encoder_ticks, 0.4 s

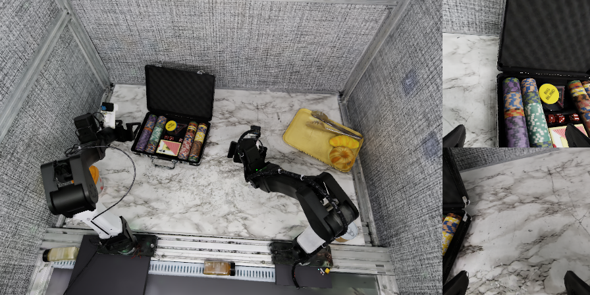R joints 38 93 43 14 21 34, 373 -97 108, 82 15 -55, 2 -97 -24, 91. L joints 23 97 50 11 40 8, 432 363 136, 81 -37 -46, -27 -92 27, 91. Camera -139 -39 992, 49 3 -87, 5 -100 0
2482,3111,2534,2205,2285,2433,91,2310,3153,2614,2172,2500,2135,91

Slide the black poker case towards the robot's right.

2586,3263,2733,2104,2271,2585,91,2345,3384,2930,1759,2698,2335,91
